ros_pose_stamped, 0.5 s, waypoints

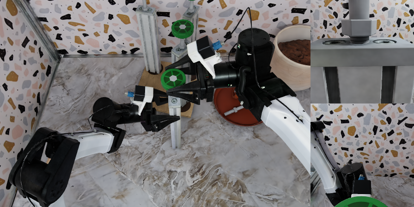R 346 9 381, -8 100 -5, 100 8 1, 58. L 349 5 248, 5 -99 16, -100 -6 -2, 61. Camera 0 -10 853, 51 10 -85, 6 -100 -8
right_pose: {position: {x: 0.3459, y: 0.0085, z: 0.3808}, orientation: {x: -0.487, y: -0.537, z: -0.470, w: 0.504}}
right_gripper: {position: 0.0577}
left_pose: {position: {x: 0.3486, y: 0.0047, z: 0.2478}, orientation: {x: 0.467, y: -0.449, z: 0.557, w: 0.519}}
left_gripper: {position: 0.0606}

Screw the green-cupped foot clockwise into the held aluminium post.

right_pose: {position: {x: 0.3659, y: -0.0078, z: 0.3797}, orientation: {x: -0.679, y: -0.263, z: -0.638, w: 0.252}}
right_gripper: {position: 0.0174}
left_pose: {position: {x: 0.3505, y: 0.0052, z: 0.2476}, orientation: {x: 0.475, y: -0.439, z: 0.561, w: 0.517}}
left_gripper: {position: 0.0202}
